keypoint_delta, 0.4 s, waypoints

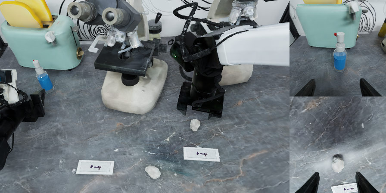R 136 499 377, 4 99 12, 96 -1 -28, 64. L -341 477 440, 4 23 97, 100 -1 -4, 72. Camera 553, -1 75 66, 100 2 0

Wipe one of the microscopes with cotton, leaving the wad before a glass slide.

R500537502503500499502498498 L500500500500500500500500500
